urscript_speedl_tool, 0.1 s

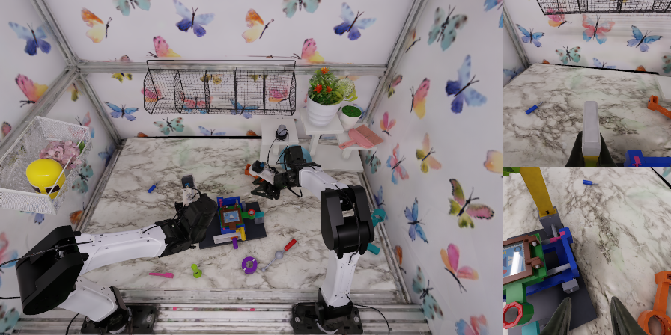R 23 752 523, -81 58 14, 17 0 98, 37. L -182 682 459, -21 25 94, 98 1 21, 10. Camera 881, 1 77 63, 100 -1 0

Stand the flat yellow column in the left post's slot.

speedl(in_tool([0.000, 0.000, 0.000, 0.00, 0.00, 0.00]), a=5) # right
rq_move(157) # right
speedl(in_tool([-0.025, 0.000, 0.005, 0.00, 0.00, 0.00]), a=5) # left
rq_move(255) # left
